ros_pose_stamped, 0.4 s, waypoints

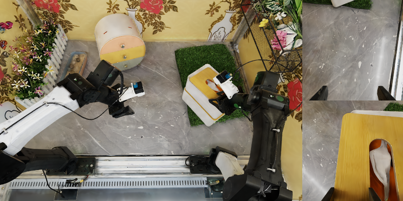R 228 -290 225, 52 44 -73, 64 -77 -1, 45. L 203 48 214, 12 -55 -83, -98 -21 0, 64. Camera -103 -20 846, 46 -2 -89, -1 -100 2
right_pose: {position: {x: 0.2279, y: -0.2897, z: 0.2253}, orientation: {x: -0.877, y: -0.313, z: -0.342, w: 0.127}}
right_gripper: {position: 0.0452}
left_pose: {position: {x: 0.2026, y: 0.0485, z: 0.2139}, orientation: {x: 0.743, y: -0.602, z: 0.227, w: 0.184}}
left_gripper: {position: 0.0638}

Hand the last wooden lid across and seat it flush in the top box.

right_pose: {position: {x: 0.2319, y: -0.2914, z: 0.2218}, orientation: {x: -0.880, y: -0.309, z: -0.342, w: 0.118}}
right_gripper: {position: 0.0299}
left_pose: {position: {x: 0.2023, y: 0.0483, z: 0.2141}, orientation: {x: 0.743, y: -0.601, z: 0.228, w: 0.184}}
left_gripper: {position: 0.0640}
